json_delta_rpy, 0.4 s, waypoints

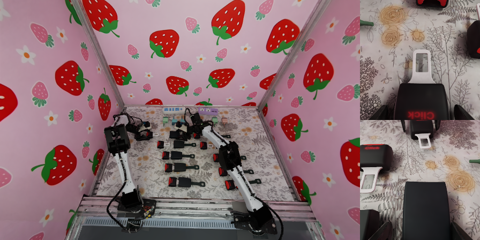R 460 148 28, -8 84 -53, 100 10 1, 63. L 439 364 18, 16 -69 -70, -97 -22 0, 72. Camera -108 49 903, 62 9 -78, 13 -99 -1

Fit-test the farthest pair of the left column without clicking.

{"right": {"position": {"x": 1.8, "y": -1.2, "z": -8.4}, "rotation": {"roll": 0.1, "pitch": 0.1, "yaw": -0.2}, "grip": 0.65}, "left": {"position": {"x": 0.8, "y": -6.1, "z": -0.2}, "rotation": {"roll": -0.5, "pitch": -0.2, "yaw": -0.2}, "grip": 0.74}}
